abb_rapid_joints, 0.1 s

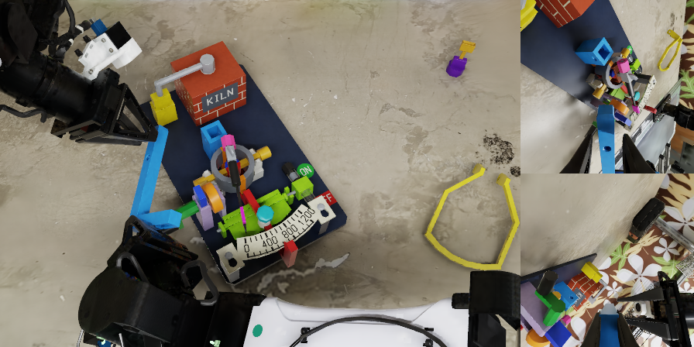R joints 74 113 70 7 45 -100, 242 145 124, 83 38 -42, 7 67 74, 16. L joints -8 111 94 -70 43 5, 357 146 152, -5 -67 -74, -22 -72 66, 28. Camera 11 17 709, 46 -3 -89, -3 -100 2
T_ROB_R: MoveAbsJ [74.1,112.5,69.9,7.3,44.8,-99.7], vmax, fine, tool0;
T_ROB_R: g_MoveTo 16.0;
T_ROB_L: MoveAbsJ [-7.6,110.6,94.4,-69.9,42.5,5.2], vmax, fine, tool0;
T_ROB_L: g_MoveTo 28.2;

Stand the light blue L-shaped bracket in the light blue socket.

T_ROB_R: MoveAbsJ [74.2,112.3,70.6,5.0,45.8,-99.1], vmax, fine, tool0;
T_ROB_R: g_MoveTo 0.0;
T_ROB_L: MoveAbsJ [-2.9,103.3,90.4,-71.9,41.1,14.3], vmax, fine, tool0;
T_ROB_L: g_MoveTo 29.3;
